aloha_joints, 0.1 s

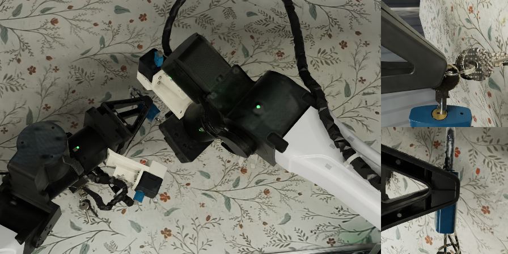R joints 42 101 83 -50 -17 10, 262 9 139, 4 46 -89, 60 -72 -34, 1. L joints -31 80 28 30 20 97, 300 54 131, 56 -75 -36, -22 28 -93, 37. Camera 164 8 760, 16 -4 -99, -9 -100 3
[-0.543, 1.388, 0.487, 0.519, 0.351, 1.701, 0.40, 0.739, 1.758, 1.444, -0.881, -0.298, 0.168, 0.01]

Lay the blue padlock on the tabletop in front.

[-0.544, 1.388, 0.486, 0.515, 0.342, 1.698, 0.00, 0.737, 1.798, 1.490, -0.892, -0.304, 0.175, 0.00]
